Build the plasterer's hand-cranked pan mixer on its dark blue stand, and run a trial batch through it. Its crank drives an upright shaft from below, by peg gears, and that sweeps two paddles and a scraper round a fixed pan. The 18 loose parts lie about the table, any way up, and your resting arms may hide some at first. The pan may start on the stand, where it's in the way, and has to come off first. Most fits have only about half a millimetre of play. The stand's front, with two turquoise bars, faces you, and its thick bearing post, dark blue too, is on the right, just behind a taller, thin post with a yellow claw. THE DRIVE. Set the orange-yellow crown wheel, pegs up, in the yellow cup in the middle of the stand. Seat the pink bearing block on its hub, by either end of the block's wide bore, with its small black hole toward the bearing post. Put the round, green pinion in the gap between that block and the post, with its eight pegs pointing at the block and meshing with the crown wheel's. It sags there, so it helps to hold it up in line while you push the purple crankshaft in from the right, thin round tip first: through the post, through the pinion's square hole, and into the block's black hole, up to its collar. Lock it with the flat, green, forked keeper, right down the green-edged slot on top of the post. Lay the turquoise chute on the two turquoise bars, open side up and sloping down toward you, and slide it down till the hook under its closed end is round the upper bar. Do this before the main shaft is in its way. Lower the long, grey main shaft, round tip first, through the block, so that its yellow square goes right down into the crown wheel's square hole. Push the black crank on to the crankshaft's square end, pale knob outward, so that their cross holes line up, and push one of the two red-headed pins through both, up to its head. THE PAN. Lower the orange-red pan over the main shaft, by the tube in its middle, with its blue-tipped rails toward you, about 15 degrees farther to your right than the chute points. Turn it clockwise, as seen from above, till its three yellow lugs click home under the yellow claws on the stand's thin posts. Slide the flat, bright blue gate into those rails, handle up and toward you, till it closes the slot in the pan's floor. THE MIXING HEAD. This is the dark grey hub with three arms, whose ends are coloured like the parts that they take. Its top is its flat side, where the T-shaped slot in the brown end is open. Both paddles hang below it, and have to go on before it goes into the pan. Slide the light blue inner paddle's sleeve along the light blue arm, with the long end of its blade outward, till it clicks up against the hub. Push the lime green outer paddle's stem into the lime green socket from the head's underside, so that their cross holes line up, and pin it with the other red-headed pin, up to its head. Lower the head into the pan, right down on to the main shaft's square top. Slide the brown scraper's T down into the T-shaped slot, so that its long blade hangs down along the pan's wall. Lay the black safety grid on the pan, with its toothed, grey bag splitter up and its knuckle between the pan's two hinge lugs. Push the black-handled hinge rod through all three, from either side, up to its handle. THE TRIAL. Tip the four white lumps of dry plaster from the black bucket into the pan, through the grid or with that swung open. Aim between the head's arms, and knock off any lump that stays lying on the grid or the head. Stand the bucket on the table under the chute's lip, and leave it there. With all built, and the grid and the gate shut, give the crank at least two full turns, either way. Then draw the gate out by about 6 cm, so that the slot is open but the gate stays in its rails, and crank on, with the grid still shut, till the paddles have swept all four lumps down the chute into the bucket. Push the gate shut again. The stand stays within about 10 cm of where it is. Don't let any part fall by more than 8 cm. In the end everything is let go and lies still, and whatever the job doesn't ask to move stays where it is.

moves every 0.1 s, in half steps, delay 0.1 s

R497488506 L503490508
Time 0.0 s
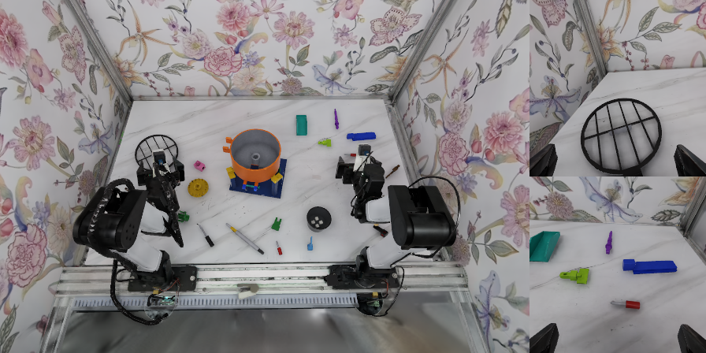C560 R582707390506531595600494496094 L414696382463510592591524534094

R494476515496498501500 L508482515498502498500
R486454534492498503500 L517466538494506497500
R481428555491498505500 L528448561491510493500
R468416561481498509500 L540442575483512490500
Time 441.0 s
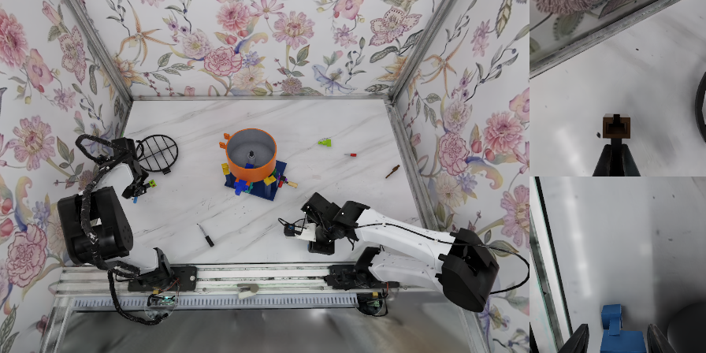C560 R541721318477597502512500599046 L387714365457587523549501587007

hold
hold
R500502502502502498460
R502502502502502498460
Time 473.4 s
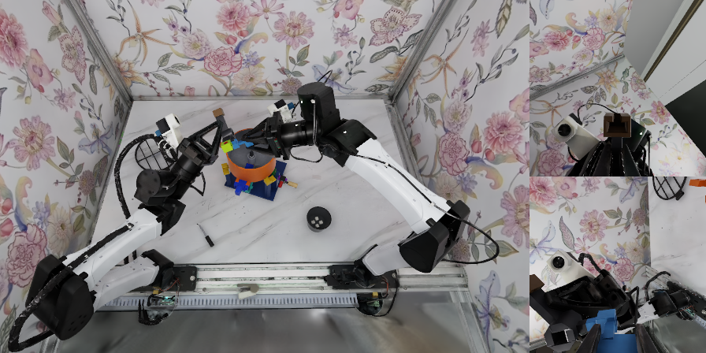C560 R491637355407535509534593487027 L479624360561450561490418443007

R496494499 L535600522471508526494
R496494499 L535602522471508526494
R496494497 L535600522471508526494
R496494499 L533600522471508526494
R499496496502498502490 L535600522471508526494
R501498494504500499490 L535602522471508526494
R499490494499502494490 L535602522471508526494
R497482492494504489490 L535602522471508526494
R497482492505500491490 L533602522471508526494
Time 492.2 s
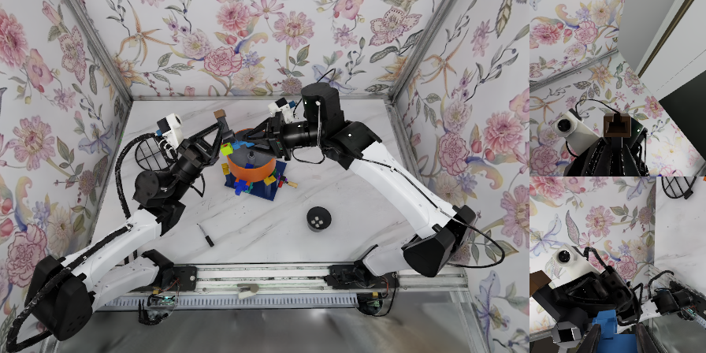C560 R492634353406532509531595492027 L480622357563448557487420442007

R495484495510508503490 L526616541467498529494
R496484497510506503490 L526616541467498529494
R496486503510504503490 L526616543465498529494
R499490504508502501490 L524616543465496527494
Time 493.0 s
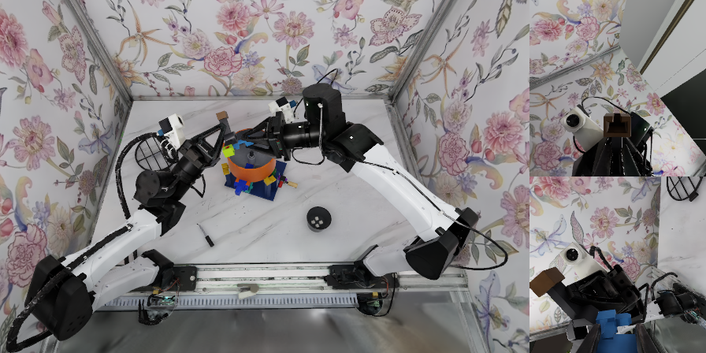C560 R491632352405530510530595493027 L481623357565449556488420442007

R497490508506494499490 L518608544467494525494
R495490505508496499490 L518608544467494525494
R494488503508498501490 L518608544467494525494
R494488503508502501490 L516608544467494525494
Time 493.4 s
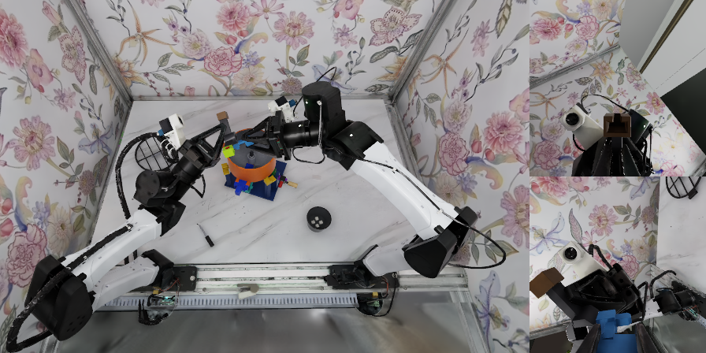C560 R491632352405531508530595494027 L481623357566449556487420442007

R494486503508504501490 L516608544467494525494
R494486503510506501490 L518608544467494525494
R494484501510508501490 L518608544467494525494
R494484501510510501490 L518608544467494525494
R494484501510510503490 L518608544467494525494
R495484505510508501490 L518608544467494525494
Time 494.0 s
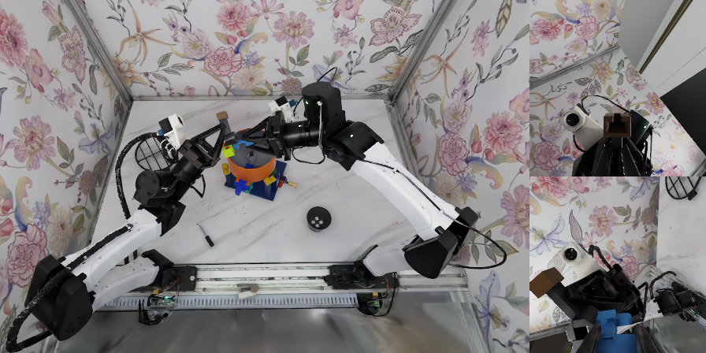C560 R491632352405531510530595494027 L481622356565449556487420442007

R497484508510506501490 L518610546465494525494
R495484509508502501490 L518612546465494525494
R495482507508500501490 L518610546465494525494
R495482507508502501490 L518612546465494525494
R495482507508502501490 L518612546465494525494
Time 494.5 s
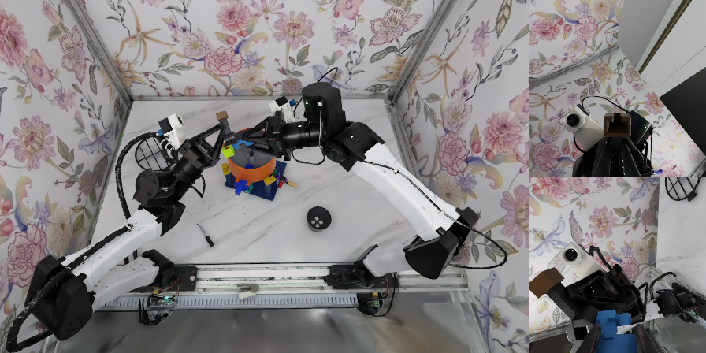C560 R491632352406531510531595494027 L481622356565449556487420441007

R495484507508502501490 L518610546465494525494
R495484507508502501490 L518612546465494525494
R495484509508502501490 L518612546465494525494
R497486508508502503490 L520614546465494525494
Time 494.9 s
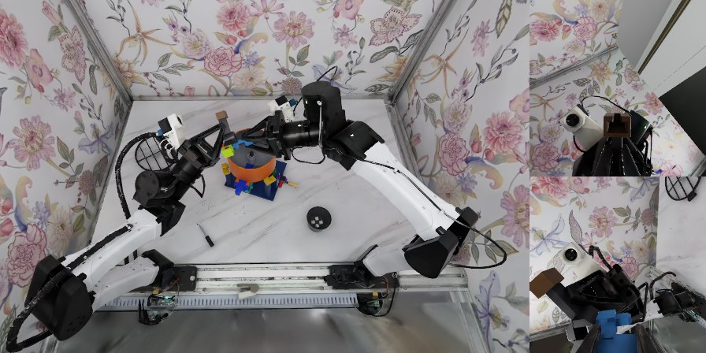C560 R491631351406532510531595494027 L481622356565448555487421441007

R497488508506502503490 L520616548463494527494
R499490508506502503490 L522618547463496527494
R499490506506502503490 L522618547463496527494
R499502508503502504490 L522618547463496527494
R501512508499502504490 L522618547463496527494
R503524510497500506490 L522618547463496527494
R503536510493500507490 L522618547461496527494
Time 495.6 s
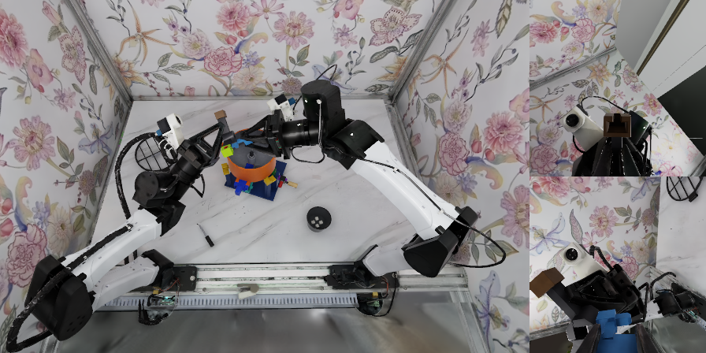C560 R491631352405531510531595496027 L480621356564447556487421440007

R507546507489498506490 L526618545461498527494
R511552505486498502490 L528616541463500527494
R512556502484498502490 L525610537465500525494
R512562500482498500490 L525606535467500523494
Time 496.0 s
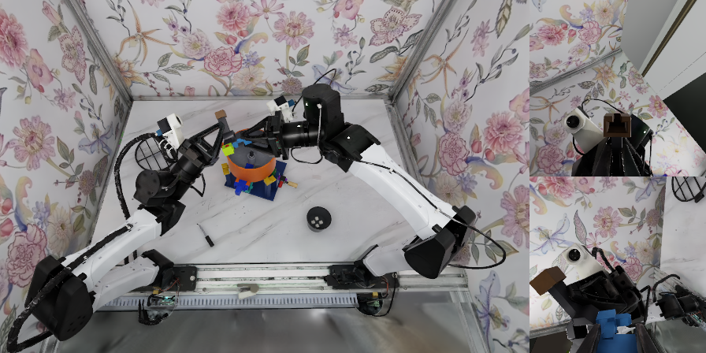C560 R491633353404527509526596495027 L480623358564450558490419442007

R512558498484498498490 L525602533468502520494
R512560496481498494490 L522598531470502520494
R512562496481498494490 L522592529470502518494
R512564496481498494490 L520590528472502518494
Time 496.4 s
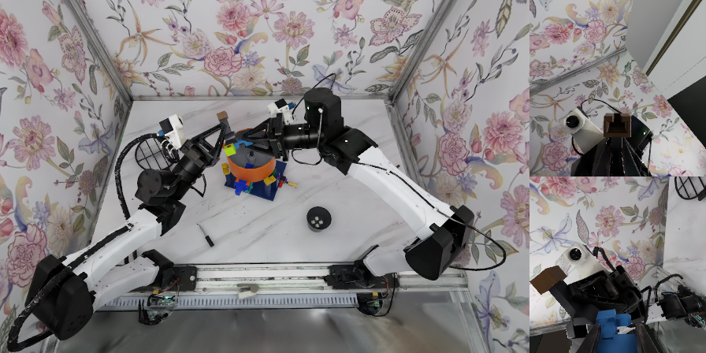C560 R491635354403524508523597494027 L481625359565452560492418443007

R511564494481498492490 L520588528472502518494
R511564494479498493490 L520586526472502516494
R513568494479498491490 L520584526472502516494
R513572494477498491490 L520584526474502516494
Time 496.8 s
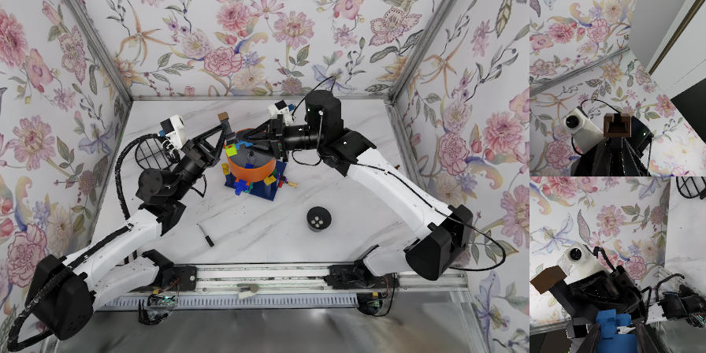C560 R491636354403522507521597493027 L481626359565454560493417444007

R513570492479498491490 L517580524474502514494
R513566492478498489490 L517578522474502514494
R513562490480500488490 L517574522476502513494
R511562490480500488490 L515574520475502511494
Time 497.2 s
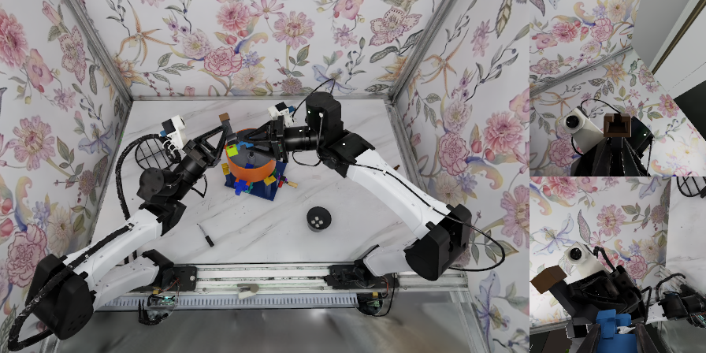C560 R491638355402521507520598492027 L481628360566456561494416445007

R513562490480500488490 L515574520475502511494
R513560490480500488490 L515574520475502511494
R513560490480498488490 L515572520475502511494
R513560490480498488490 L515572520475502511494
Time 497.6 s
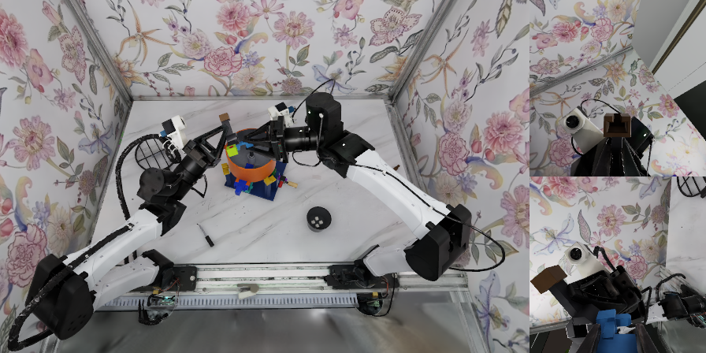C560 R491638355402520507520598492027 L481628360566456561494416446007

R511560490480500488490 L515572520475502511494
R513570490476500489490 L515572520475502511494
R513576492475500491490 L515570520477502511494
R513578494473500492490 L511564521479500509494
R512578496473500493490 L505556522481498507494
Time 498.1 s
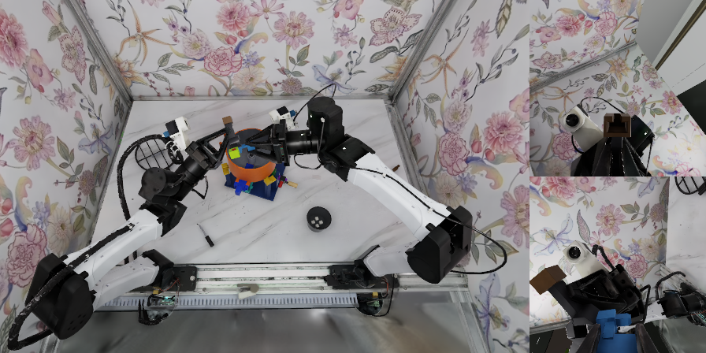C560 R493641354402519507519598490027 L483630360568459560495415448007

R508570497475500491490 L501548520482496504494
R507568495477500491490 L498540518484496504494
R507566495477500491490 L498530516488496502494
R508566497477500491490 L498526514490496501494
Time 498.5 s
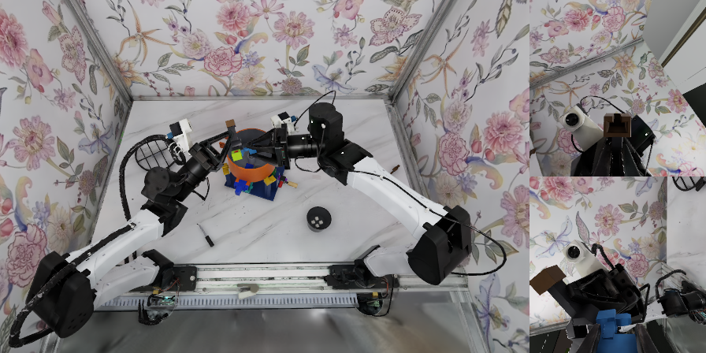C560 R493644355402518506517598486027 L484634360570463561497413451007

R507562495479500491490 L496520513492496501494
R507562495479500491490 L495514511494496501494
R507564495477500491490 L493512511494496501494
R509566495477500491490 L493510509496494499494
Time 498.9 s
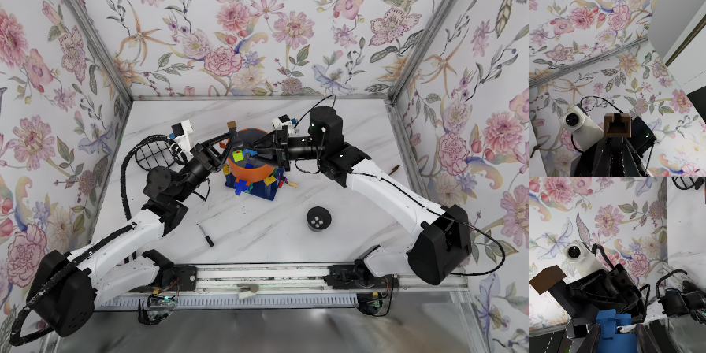C560 R494646355402516506515598484027 L484636361571466562498412453007

R507562493478500489490 L493506509496494499494
R507556493480498488490 L493502507
R507552493480498488490 L491498507499494496494
R507552493480498488490 L493498507
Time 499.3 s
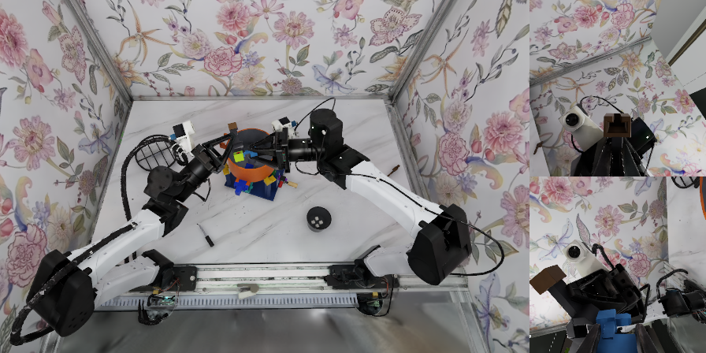C560 R494648355401515506514597482027 L485638361571467562498411455007

R507552493480498488490 L493498505
R507552493480498488490 L493496505
R505550493482498488490 L492494503
R505544493485498490490 L492490503
R503538492487498490490 L492488503504496497494
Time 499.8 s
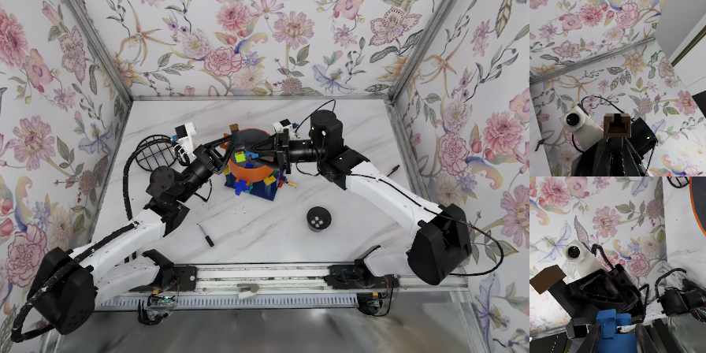C560 R494649355402516506515597480027 L485640362571469563498410457007

R503536492487498490490 L490486503504496497494
R501534492487498490490 L490484503504496497494
R501534492487498490490 L490484503506496497494
R501534492487498490514 L490484503506496497494
R501534492487498490512 L490484503506496497494
R501534492487498490510 L490484503506496497494
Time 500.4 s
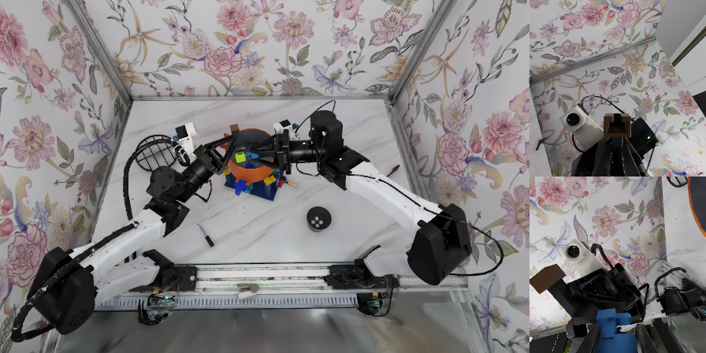C560 R494649353401516503515597480033 L485641363570470565499409458007

R506538517490512487500 L500476488510504497494
R508536533492520487500 L507472479512508496494
R507530535495520491500 L507472477512508498494
R504520532499518492500 L505472479512506496494
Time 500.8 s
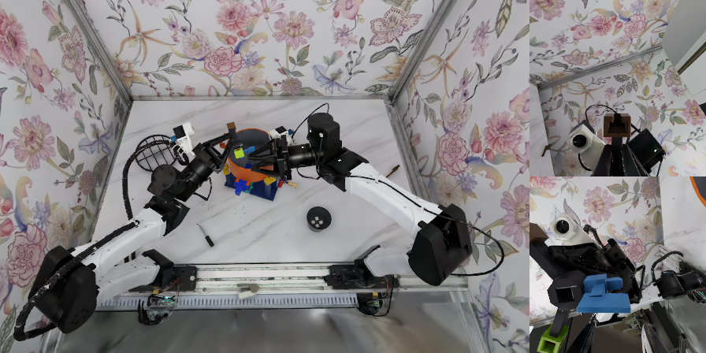C560 R494651350402518496518595476038 L483642365568471568501408460007

R502514528501516494500 L504472481510506497494
R501508524501512496500 L504478485508506497494
R500504518502508498500 L505486491506504499494
R502500512 L503490496
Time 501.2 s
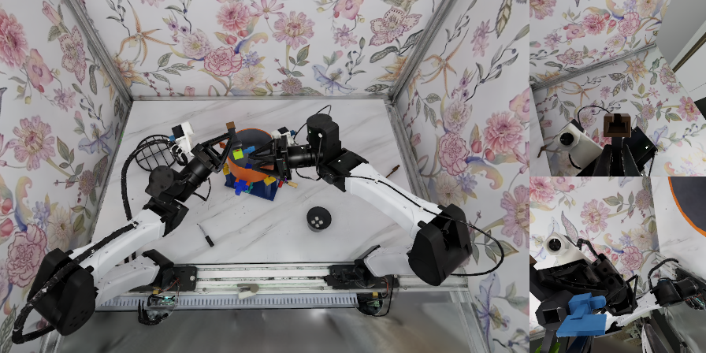C560 R494654352402521502520595475038 L483639363568469566500410457007

R499500508 L502492498
R499498504 L502494498
L502494498
L502494500
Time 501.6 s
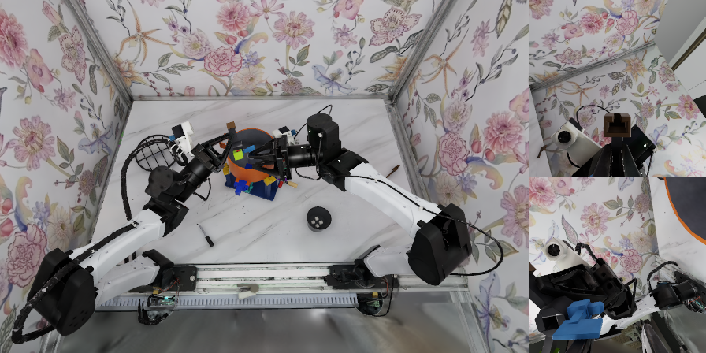C560 R494654353402521503520595475038 L483639363569468565500410456007

R498496502 L502494500
R500496502 L502494500
R500494502 L502494500
R500494502 L502496498
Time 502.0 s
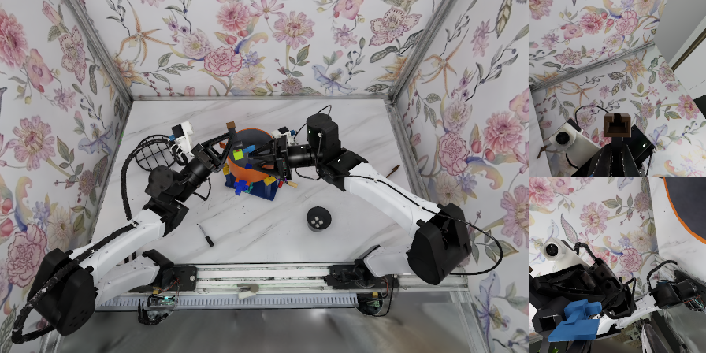C560 R494654353402521502520595475038 L483639363569468565500410456007

R500494502
R500496502
R500496502
hold
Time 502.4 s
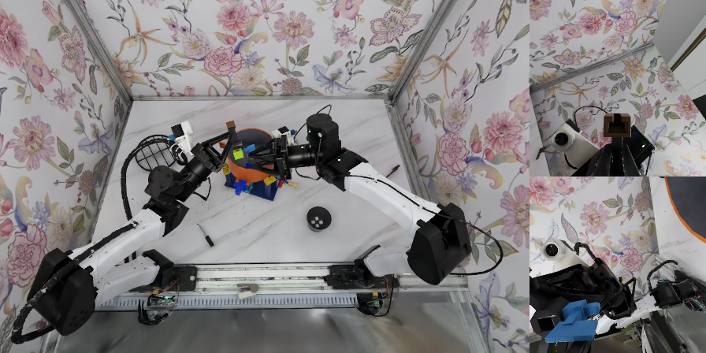C560 R494654353402521502520595475038 L483638363568467565500410455007

hold
R512496498
R526492495
R535490493
R541490493
R537494487
R528500484
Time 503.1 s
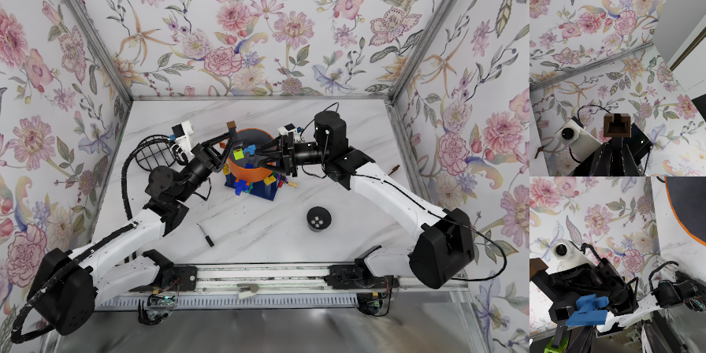C560 R499652354402520505518595475038 L484638363569467565499410456007

R521502477498492498500 L495502505
R518502471498490500500 L491502507
R520498469498490500500 L491502507
R520494467500490502500 L493502507
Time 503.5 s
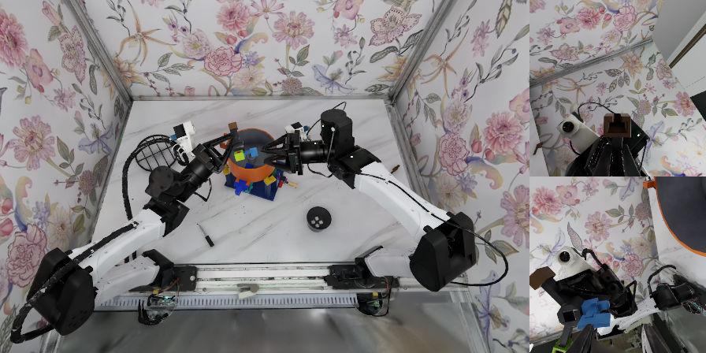C560 R502652356403521507519595474038 L485638362570467563498410456007

R516496468500490502500 L495502505
R510498468498488500500 L495502505
R506504469498488500500 L495502505
R502504469498490500500 L497502504
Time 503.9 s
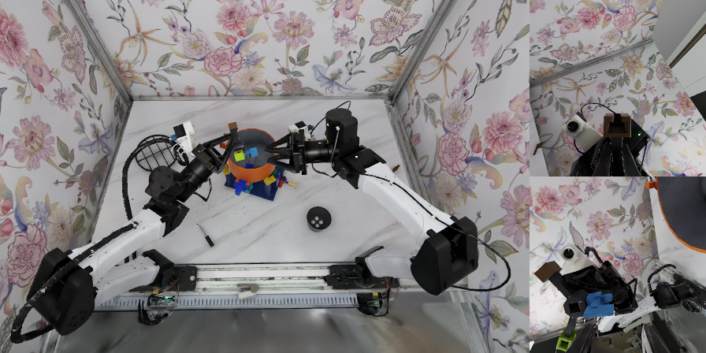C560 R505651355402521507519595475038 L485638362570467563498410456007

R502500471498490502500 L497502504
R502500471498490502500
R502500471498490502500
R501502476498492500500
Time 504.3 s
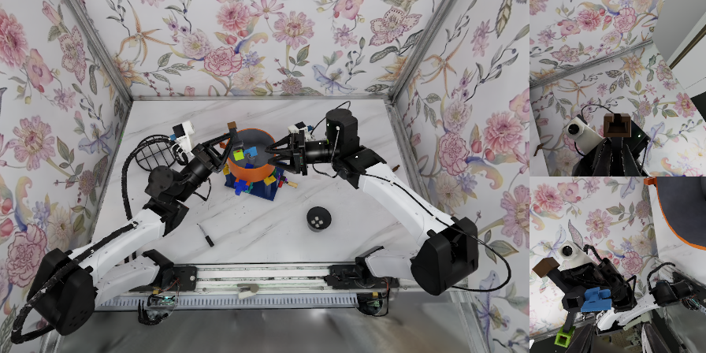C560 R505651354402521506519595475038 L484638362570467564498410456007

R500506484498494500500
R499510490
R499510496
hold
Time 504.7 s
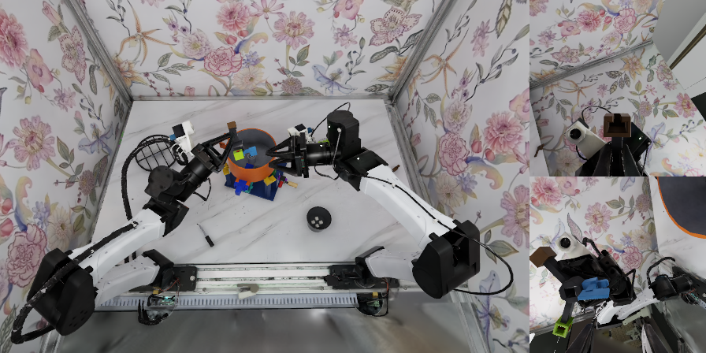C560 R505651352402520503519595475038 L484638363569467564499410456007

hold
hold
R512498515508502497507
R526500527513504492507
R538504560532508484500
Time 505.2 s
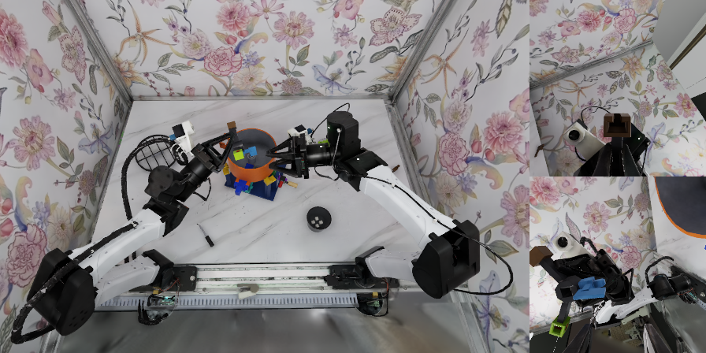C560 R506652352402521503520595476042 L484638363569467564499410456007

R544506589549510477500
R547520615566508465500
R551540626573508456500
R559554629578502445500 L503494520497494492494
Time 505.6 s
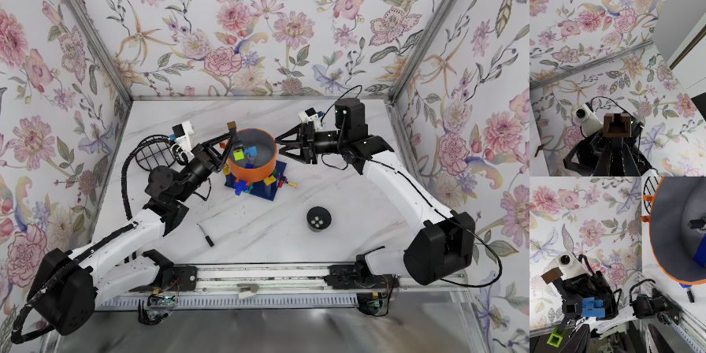C560 R513653365405529513529596497044 L484638363569467564499410456007

R565564627579496439500 L505488540494488485494
R573572624578488431500 L503480582486472468494
R580578617575482428500 L496468609483460450494
R587588608570474422500 L489472618481452436494
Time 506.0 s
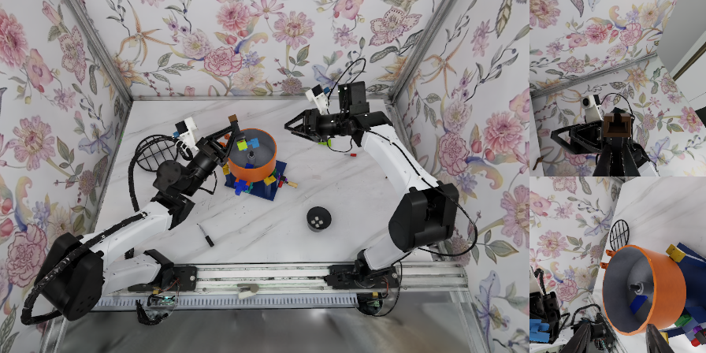C560 R522661386415546526553579532044 L485639372561467572498408460007

R592592599566468419500 L481484615482446428494
R597598590558460418500 L474496590487450429494
R602602581552454417500 L473502570491456433494
R606608571544446418500 L472504544495466444494
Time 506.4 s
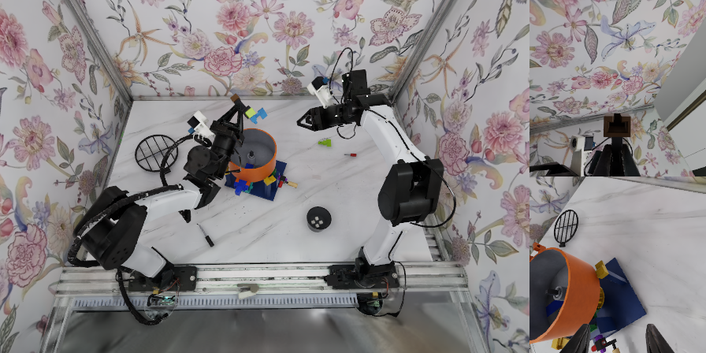C560 R535674402431564533567541562044 L486641391531463588482407467007

R609612560538442418500 L477502527498476454494
R611616546528434420500 L483498510500486468494
R612620538522430420500 L492494503501494480494
R608618526515428427500 L502496498500500488494
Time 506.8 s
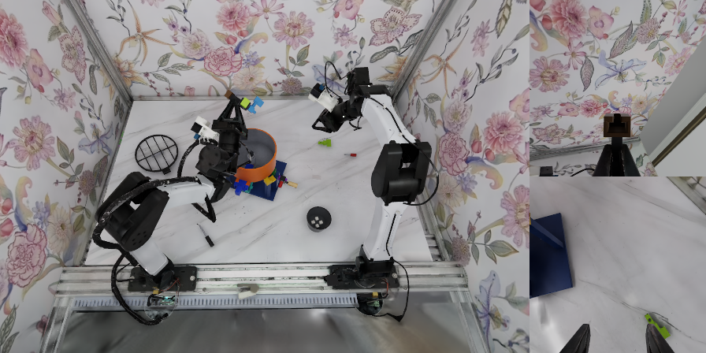C560 R551690414449580531554502584044 L482642396510460591470411465007

R603618515507428432500 L508498499499504492494
R589608504501436443500 L514504500497504496494
R577600500498442452500 L516504500497506496494
R554582493495458464500 L514506500
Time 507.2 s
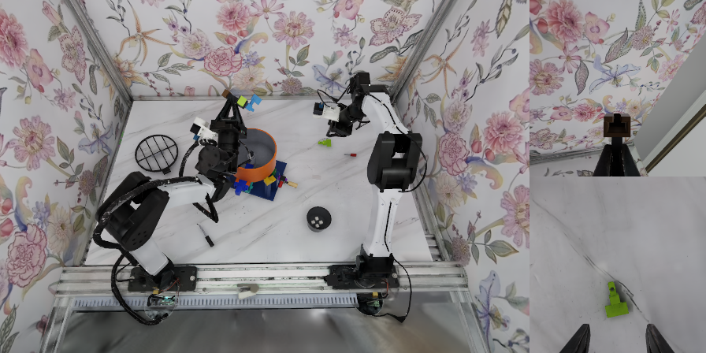C560 R565706419465591523520483597044 L481641396507459591467413463007

R537566493493472475500 L510508503
R525544491492484485500 L506508503
R519532491492494489500 L506506503
R515524492493500493500 L504504501
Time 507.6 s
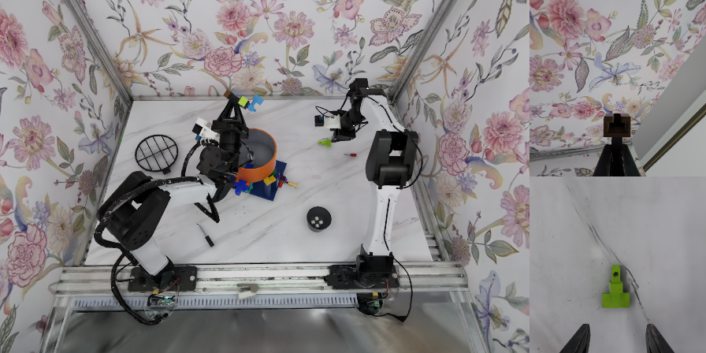C560 R569713419472594519502481598044 L482641396508459591465414464007

R513522492491502495500 L504502501
R513522490489504495500 L504502501
R513522490489504495500 L504502499
R511520490492504497500
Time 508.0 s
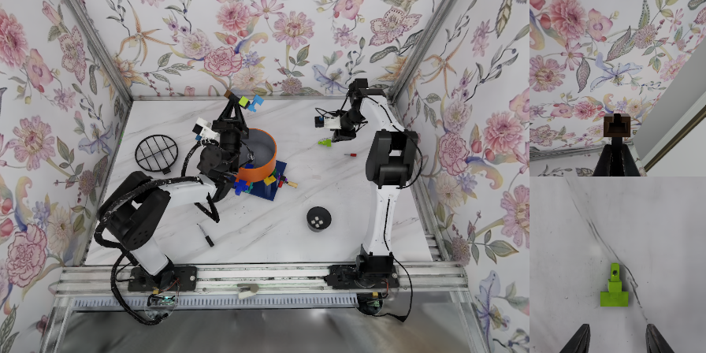C560 R569713419473594519500480598044 L482642396508460591465413465007

R509512493494504497500
R505504495
R501502496
hold
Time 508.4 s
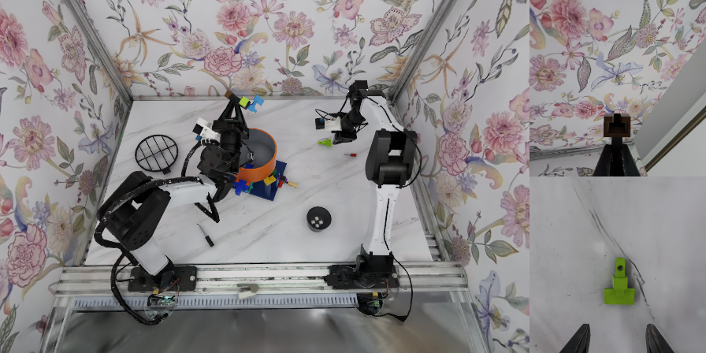C560 R571715418475595517501483599044 L483642396508460591465413465007

hold
hold
hold
R499512508499500504507
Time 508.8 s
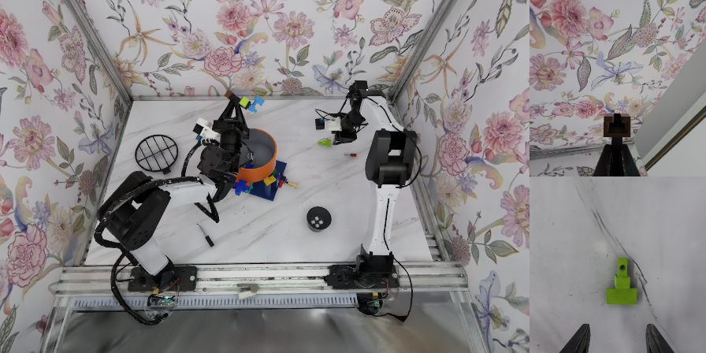C560 R571716418475595516501484599044 L483642396509460591465413465007

R502524516497500506507
R494538515497500506500
R485544508497498506500
R478536505
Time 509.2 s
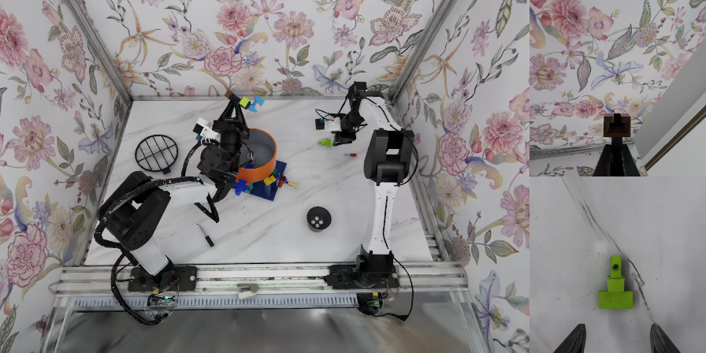C560 R572720420475596515502486599051 L483642396509460591465413465007

R474534505503498506500
R478526503
R480520499
R480510501
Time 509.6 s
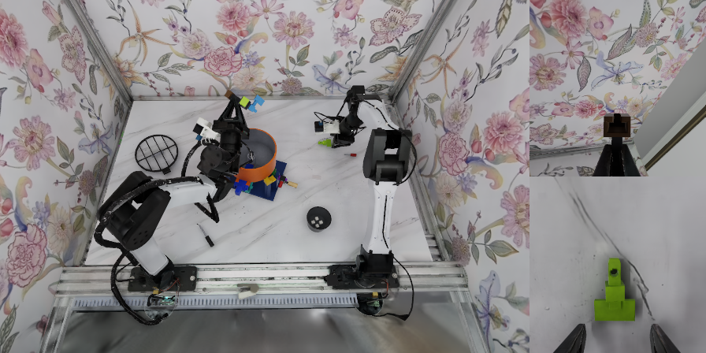C560 R572724421475596515503485599051 L483642396509460591465413465007

R480508499
R481508496499496504500
R481510494499496504500
R483508494
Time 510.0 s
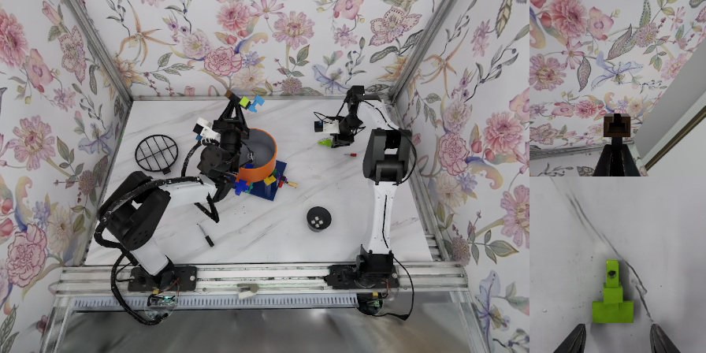C560 R571724421475595516503485599051 L483642396509460591465413465007

R487506496
R496502499
hold
hold
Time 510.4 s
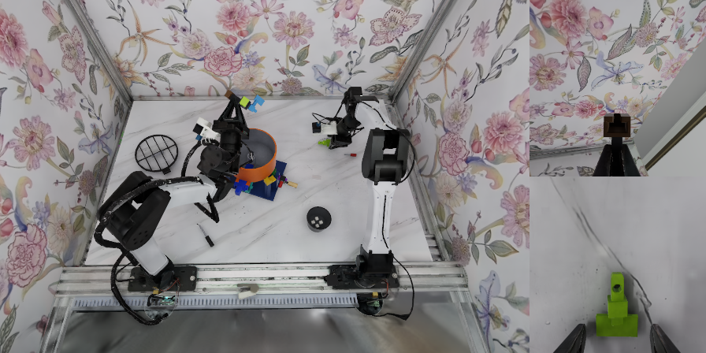C560 R569725420473595515502485599051 L483642396509460591465413465007

hold
R502502500500500500460
R502502500500500500460
R502502500500500500468
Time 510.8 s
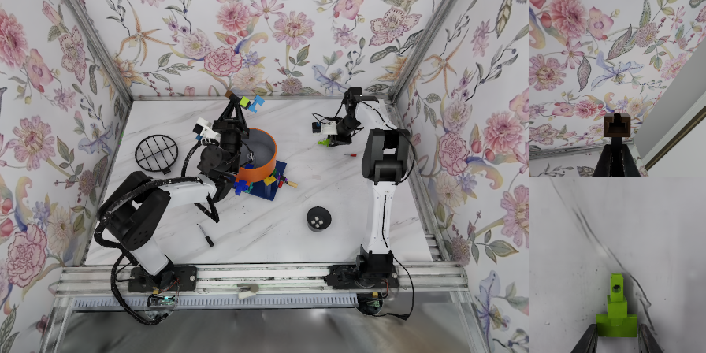C560 R569725420473595515502485599022 L483642396509460591465413465007

R502500500500500500488
hold
hold
hold
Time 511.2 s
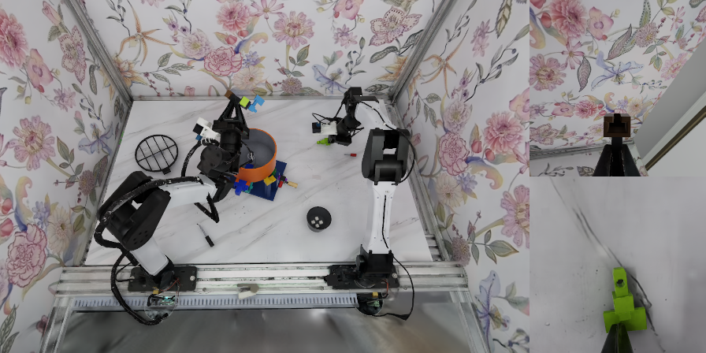C560 R569725420473595515502485599000 L483642396509460591465413465007

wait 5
R500500500500500500540
R500500500500500500540
R500500500500500500530
R500500500500500500507
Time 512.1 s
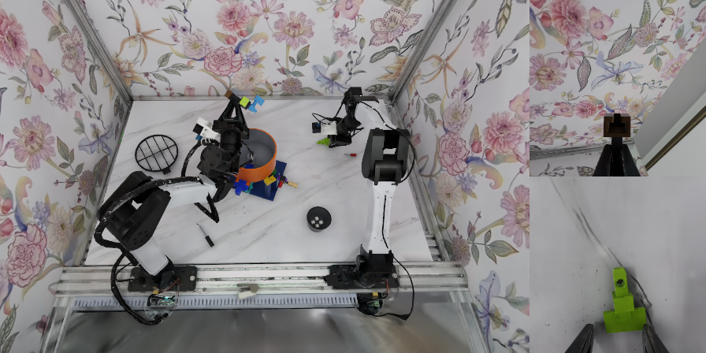C560 R569725420473595515502485599040 L483642396509460591465413465007

hold
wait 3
R508486497
R516472496
R517456494
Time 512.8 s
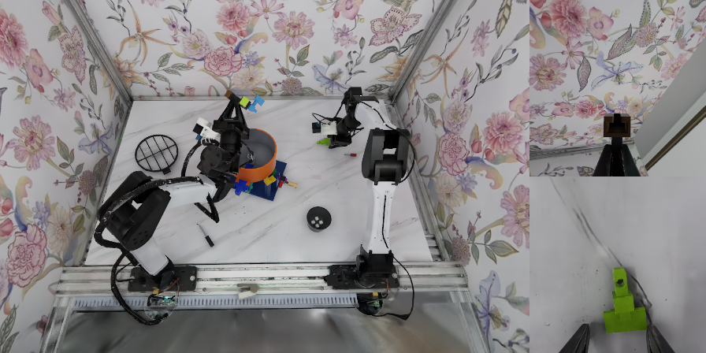C560 R569725420473595514502486599045 L483642396509460591465413465007

R519440493
R520432497
R518428500506502499500
R512436500506500499500
